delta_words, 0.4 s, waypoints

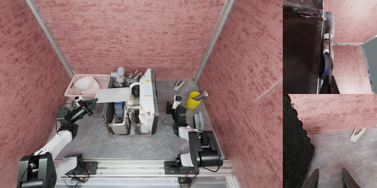R 208 747 511, -10 24 97, 99 15 7, 41. L -278 628 447, 69 -5 73, -9 -100 2, 3. Camera 885, 0 79 62, 100 0 0

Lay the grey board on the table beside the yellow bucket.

R left 39 up 98 near 28 tipnear 4 ccw 12 tipleft 35 close 1 L right 37 up 82 away 1 tipaway 1 tipleft 1 close 3
